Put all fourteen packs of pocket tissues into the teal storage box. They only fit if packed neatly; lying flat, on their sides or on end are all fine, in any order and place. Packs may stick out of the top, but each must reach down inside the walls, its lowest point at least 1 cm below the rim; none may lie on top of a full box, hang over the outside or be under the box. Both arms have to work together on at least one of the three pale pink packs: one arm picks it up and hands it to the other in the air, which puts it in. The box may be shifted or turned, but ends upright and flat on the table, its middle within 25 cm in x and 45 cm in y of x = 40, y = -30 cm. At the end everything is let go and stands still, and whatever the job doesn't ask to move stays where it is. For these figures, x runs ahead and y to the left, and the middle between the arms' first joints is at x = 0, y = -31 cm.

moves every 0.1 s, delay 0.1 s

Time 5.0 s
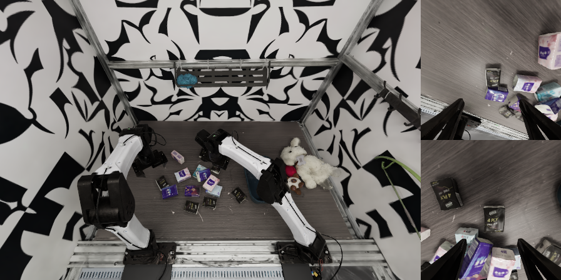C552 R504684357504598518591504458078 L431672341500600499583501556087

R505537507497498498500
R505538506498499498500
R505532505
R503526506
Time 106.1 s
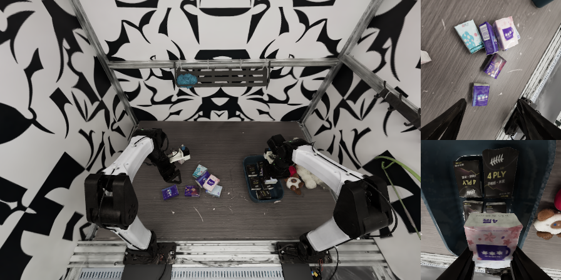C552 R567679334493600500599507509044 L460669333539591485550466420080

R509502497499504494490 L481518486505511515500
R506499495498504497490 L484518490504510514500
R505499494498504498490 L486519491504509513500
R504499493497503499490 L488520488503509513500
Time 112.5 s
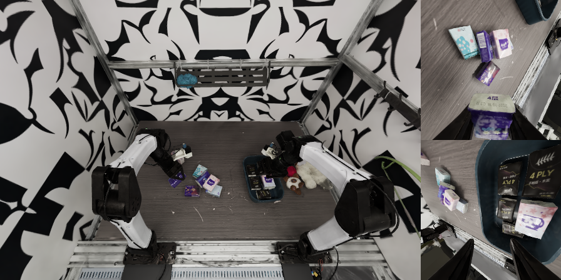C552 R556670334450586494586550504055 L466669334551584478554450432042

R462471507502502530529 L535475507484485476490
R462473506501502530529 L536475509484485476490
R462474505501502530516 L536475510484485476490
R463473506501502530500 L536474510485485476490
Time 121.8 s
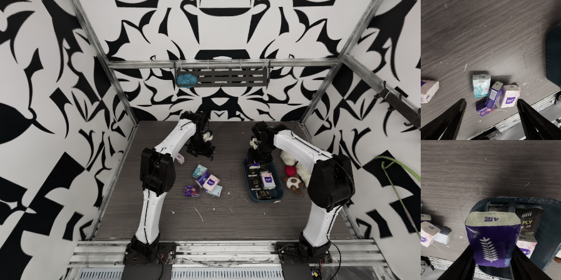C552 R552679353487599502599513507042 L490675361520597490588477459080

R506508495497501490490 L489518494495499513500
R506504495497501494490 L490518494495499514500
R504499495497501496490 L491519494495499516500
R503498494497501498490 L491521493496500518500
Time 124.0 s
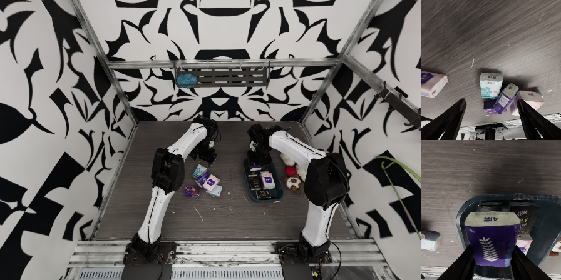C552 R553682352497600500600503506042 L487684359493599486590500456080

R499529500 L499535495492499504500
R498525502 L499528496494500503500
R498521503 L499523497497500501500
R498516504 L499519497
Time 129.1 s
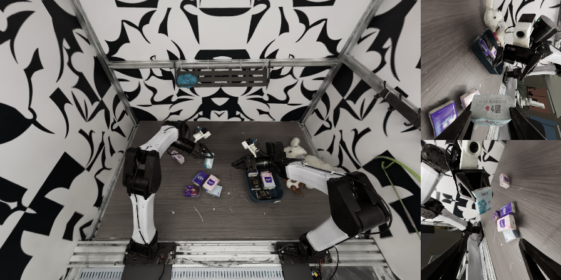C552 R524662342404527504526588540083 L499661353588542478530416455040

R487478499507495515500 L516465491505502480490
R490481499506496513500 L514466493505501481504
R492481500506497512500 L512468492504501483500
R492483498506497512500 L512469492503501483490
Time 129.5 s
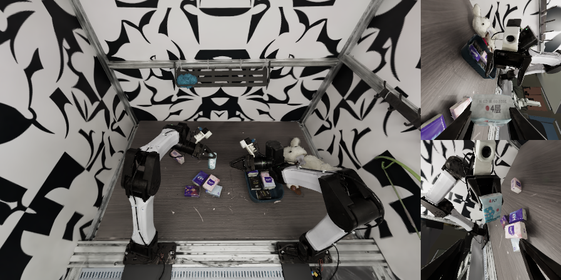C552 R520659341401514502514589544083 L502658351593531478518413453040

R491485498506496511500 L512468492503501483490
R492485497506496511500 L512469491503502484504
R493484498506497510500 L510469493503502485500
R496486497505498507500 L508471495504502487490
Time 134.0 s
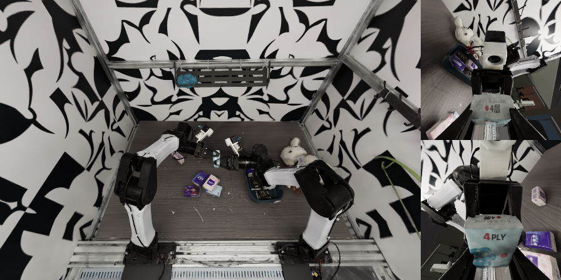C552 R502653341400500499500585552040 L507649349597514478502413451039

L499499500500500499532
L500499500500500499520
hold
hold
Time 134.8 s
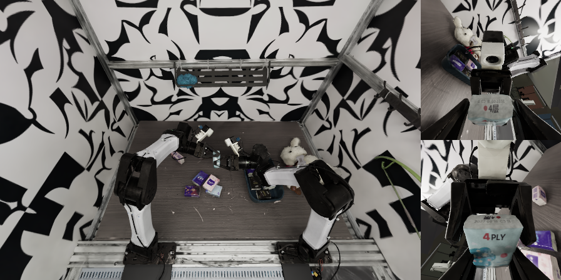C552 R502654340400501498500585552040 L506648349597514478501414449070

R531504497496504485500 L455507500495495508500
R524504496496504485500 L459510493493495509500
R523510493495503482500 L461512489494494514500
R524519494492504479500 L461512486494493517500
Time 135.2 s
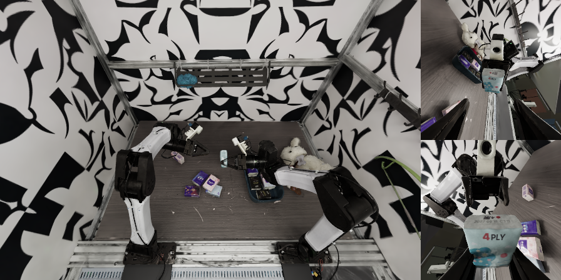C552 R511653340401511502510585551040 L494647351597517484507413450070

R521517497493505481500 L467510486495494516500
R524514497494506480500 L463509490496491518500
R526514495494506478500 L460514491494490520500
R524511496495505481500 L465517492493491518500
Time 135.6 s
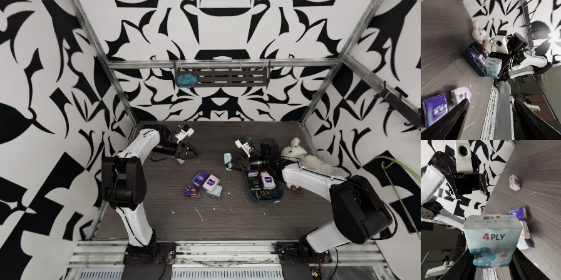C552 R516657338404529504528585545040 L485647346595529491521414453070

R527511496495506480500 L461516493494490520500
R529513494495506478500 L459517491493490521500
R525510495495505481500 L464516491493491519500
R527509495496505480500 L460516491493490519500
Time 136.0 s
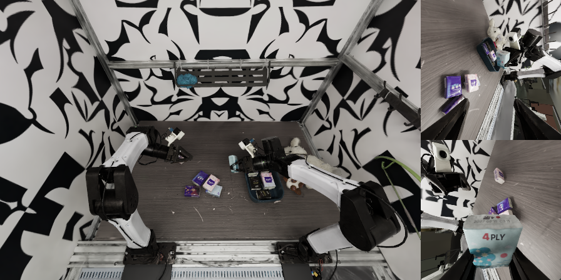C552 R523660338412547506545580539040 L474649344590544500540418459070

R529510494495506478500 L458517488492489520500
R526507494496505481500 L463517489492491518500
R528507494496505480500 L460515488492490519500
R530508493495506478500 L458516487491489520500
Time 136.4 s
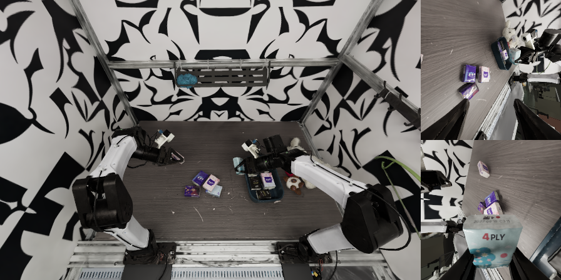C552 R529663337422562507561572534040 L463651342582557508556425465070

R527506494496505481500 L462515487490490517500
R529507494496506480500 L459515485490489518500
R531509493495506478500 L456516484489489520500
R527506495496506481500 L462514485490491517500
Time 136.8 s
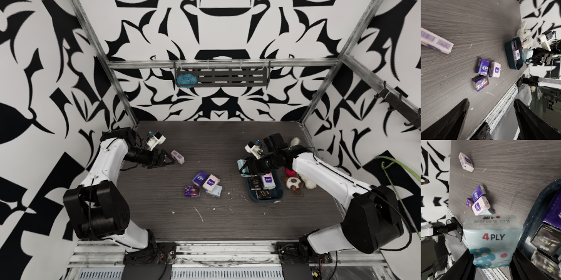C552 R536666335435576507574561528040 L452653340571569514570433474070

R528508495496506480500 L459514484490490518500
R530512494494506478500 L456514483490489519500
R526510494495505481500 L461513484491490517500
R526513494494506479500 L458513483491489518500
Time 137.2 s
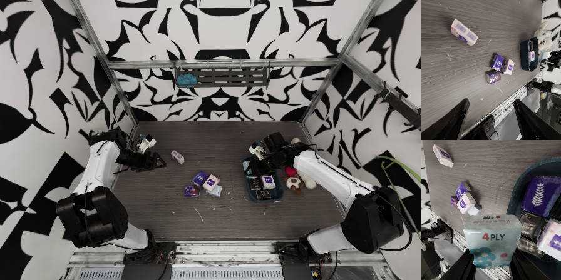C552 R543668335450586508585547523040 L441654337558579518581444484070

R528518493493506477500 L456514482490488519500
R524517494493506480500 L460513484490490517500
R522519493493507479500 L457513484491489518500
R522520493493508478500 L454513484491488520500
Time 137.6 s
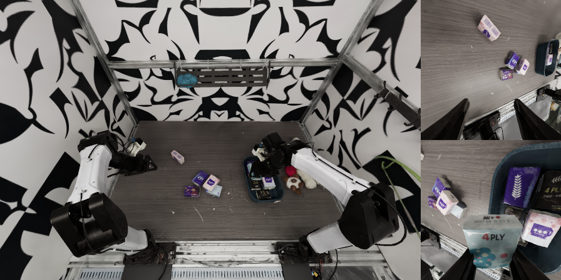C552 R549672334466594506593532518040 L431656334544588520590456495070

R518517494494507481500 L459512486492489517500
R517519495494507480500 L455511486492488519500
R515519497494507479500 L453512486492488519500
R513517497495507481500 L457511487493489518500
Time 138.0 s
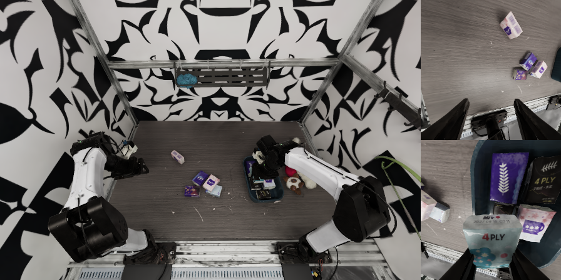C552 R552678333482598502598517513039 L421658330528594520595470506070

R511511497496506486500 L459510487493490517500
R511503496498505491500 L463508488494491516500
R509499496499504494500 L465508489494491514500
R507499496498503495500 L468507490494492513500
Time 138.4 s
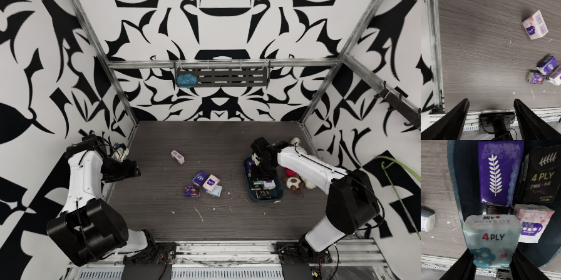C552 R553682334493600500599507510039 L411659328514597519597483515070

R506499496498502496500 L476506492495494510500
R506499496498502496500 L478505492495494509500
R505499496498502496500 L480505492495494508500
R503499497499501497500 L479505492495494508500
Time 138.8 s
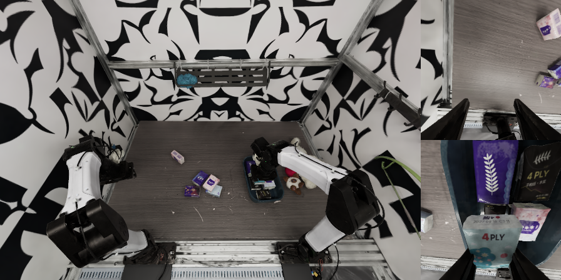C552 R554681333495600500600505508039 L407660326507598517598490519070

R501500498 L480505492495494508500
L480505491496494508500
L480505491496494508500
L483503492496495506500
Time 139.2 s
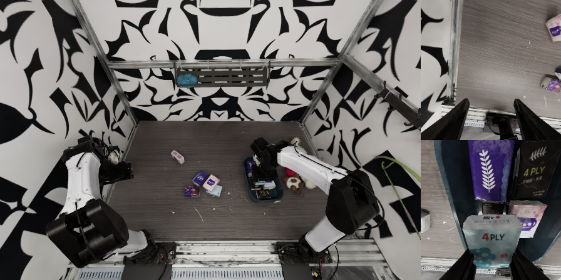C552 R555681333497600499600503507040 L404661326502599516597495522070

L485502494496496505500
L488503495496497504500
L489503496496497504500
L489502496496497504500
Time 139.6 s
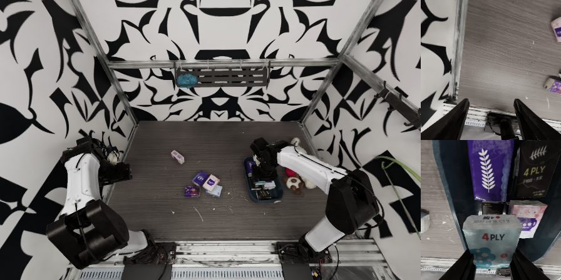C552 R555681332497600499600503507040 L403661325500599516597496524070

L489502496497497504500
L491502497497498503500
L493502498498498502500
L496502500
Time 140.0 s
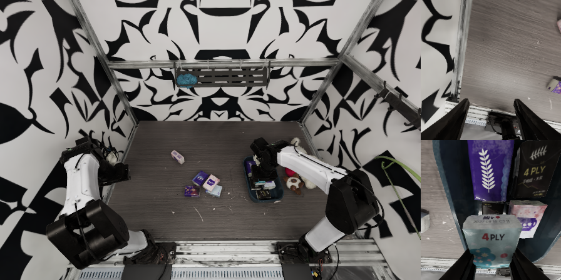C552 R555681332497600499600503507040 L401661324497599514597499525070

L498501501
hold
hold
hold
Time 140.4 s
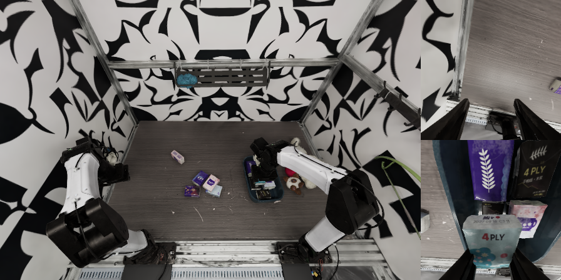C552 R555681332497600499600503507040 L400662324496599512597500526070

hold
R499510501
R498519501
R498527500499501500500
R499530499
R499526501
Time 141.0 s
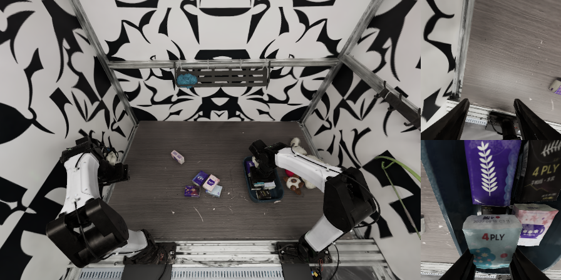C552 R555686333497600498600503507040 L400661324496599513597500526070

R499521503
R499516503
R500514502
R500509500
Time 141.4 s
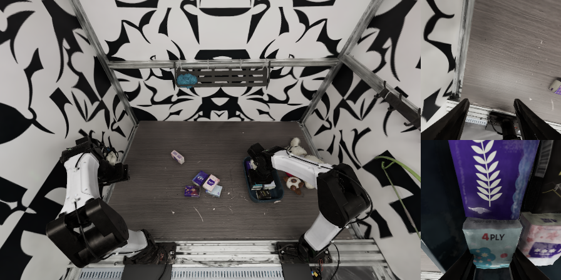C552 R554692333497600499600503507040 L400661324496599513597500526070

R501506499
R502504498500501500514
R502504498499501500513
R502504497499501500509
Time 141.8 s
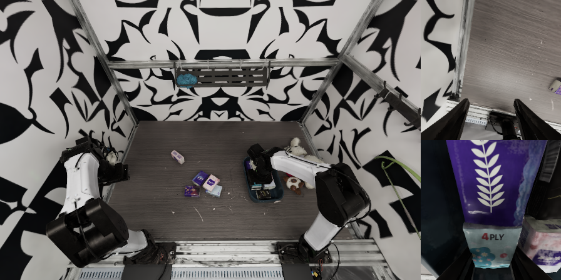C552 R554693334497600500600503507048 L400661324496599513597500526070

R502503497
R502503496
R502502497
R501486498
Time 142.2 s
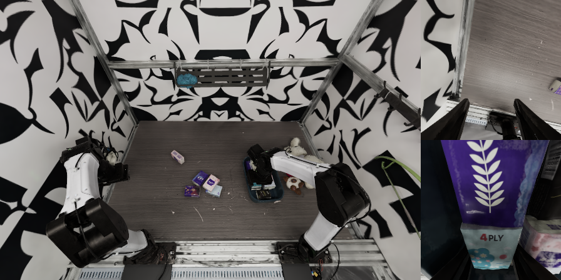C552 R554694334497600499600503507052 L400661324496599513597500526070

R501471499
R497448500500505500500
R493430501501510501500
R481435499501513501500
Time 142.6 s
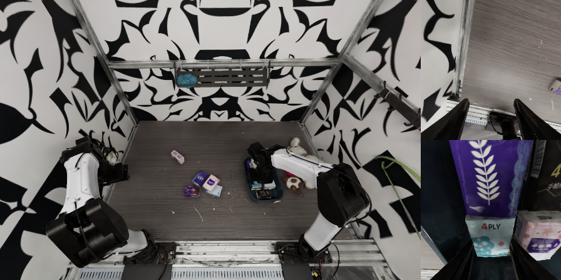C552 R554688334498600498600502504052 L400661324496599513597500526070

R472450492500514500500
R465468487497515499500
R476482488496513498500
R475490493496514498500
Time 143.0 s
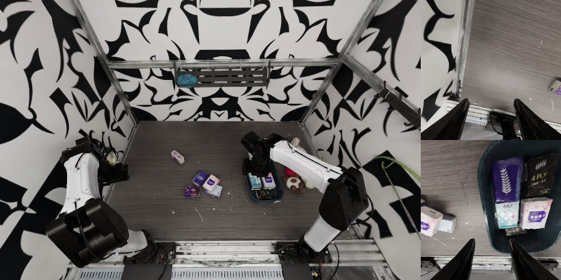C552 R543672335495600502600505493052 L400661324496599513597500526070

R471494495497515498500
R462493498498516498500
R468493497499513499500
R469494497500514498530
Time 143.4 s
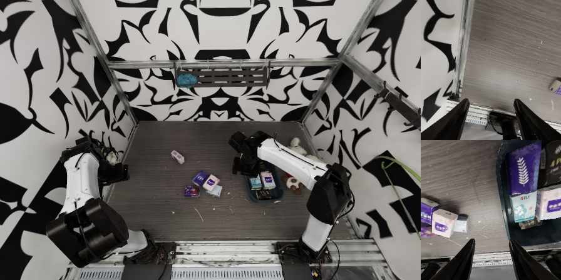C552 R532672334496600499598503481052 L400661324496599513597500526070

R469494497499515498530
R461494500500516498515
R471496498500513498500
R472498497500514498500
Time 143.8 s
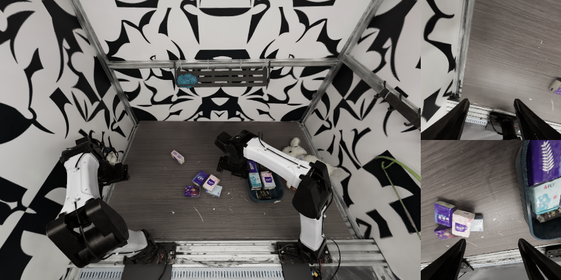C552 R519671334496600499595503469081 L400661324496599513597500526070

R473498497499515497500
R468498500500514498500
R470502498500513497500
R478504496499511496500
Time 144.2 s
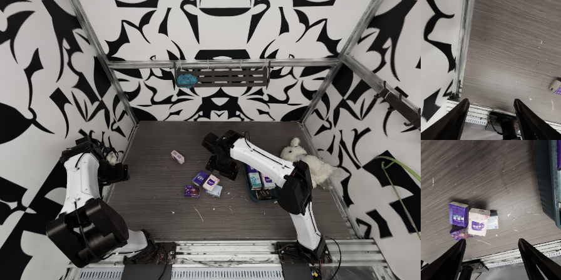C552 R508672334496600499591504458081 L400661324496599513597500526070

R485503497500510497500
R490502498500509497500
R495500498500506497500
R495501500501505497500
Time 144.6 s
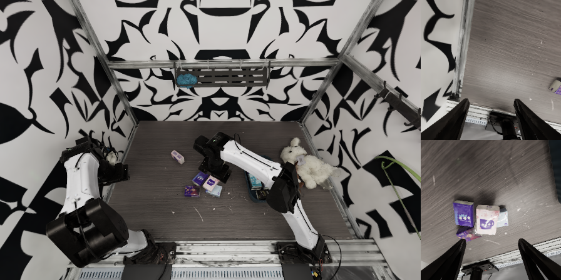C552 R501674333497600499586502450081 L400661324496599513597500526070

R498504499501504497500
R498505499501504497500
R498506500501503497500
R497507501501503498500
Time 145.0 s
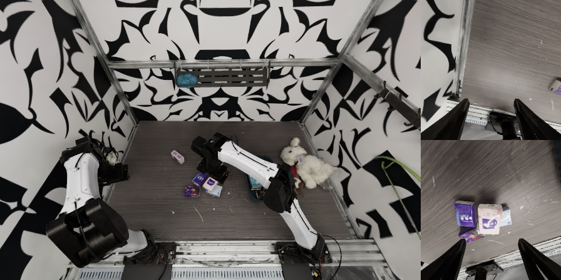C552 R500675333497600498584501446081 L400661324496599513597500526070

R496507501501503498500
R497503502502502499500
R497501502
R498499502
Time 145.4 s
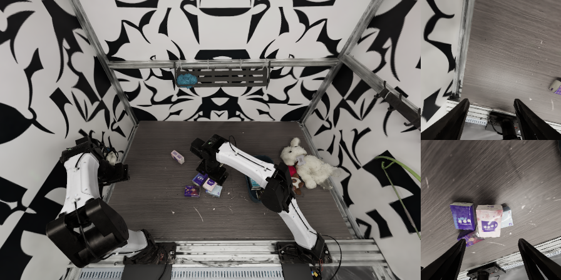C552 R499677333498600497582500443081 L400661324496599513597500526070

R499499502
hold
hold
R499509501502501499500
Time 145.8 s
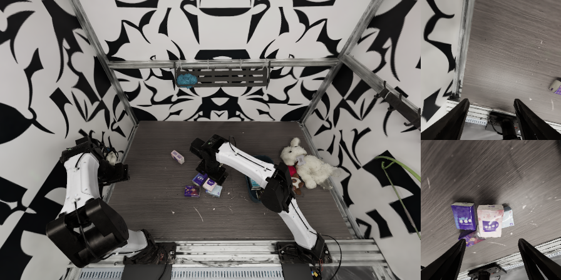C552 R499677333498600498582500443081 L400661324496599513597500526070

R498520501502503499500
R499528501501504499500
R499528501501503500500
R497523503
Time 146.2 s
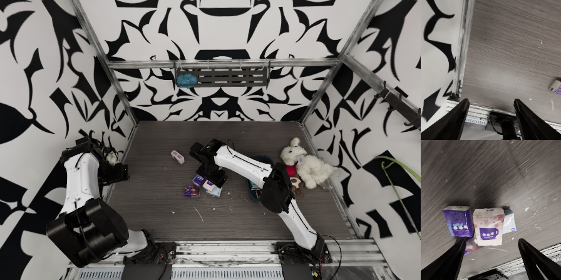C552 R499684332501600498581498441081 L400661324496599513597500526070

R497520503
R497515504
R497513503
R498508503501500501490
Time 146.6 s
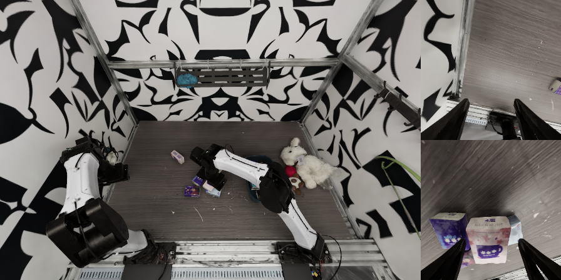C552 R499690333500600499580499440081 L400661324496599513597500526070

R500505502501500500490
R501503501500500500495
R502503500
R502503499
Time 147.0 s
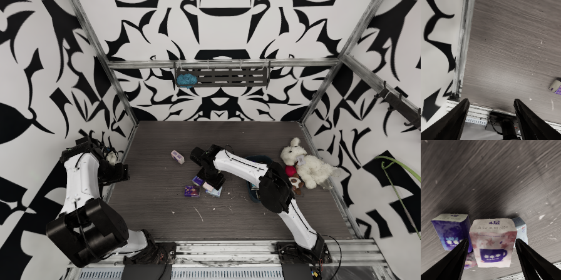C552 R498691333498600500580501440072 L400661324496599513597500526070

R503503499
R503503499500500499490
R502502499500500499490
R501500500500500499494
